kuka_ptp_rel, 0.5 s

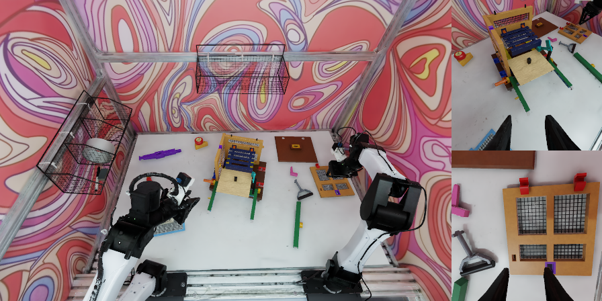R joints -18 109 84 -53 -9 -18, 393 -410 97, 26 7 -96, 0 -100 -8, 38. L joints -18 39 45 -40 21 13, 215 171 258, 64 -57 -52, -66 -75 1, 34. Camera -119 63 905, 63 -1 -77, -2 -100 -1

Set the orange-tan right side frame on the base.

R: PTP_REL {A1 -0.84, A2 5.95, A3 8.25, A4 -6.33, A5 3.58, A6 -2.71}
R: GRIP(36.5)
L: GRIP(34.2)
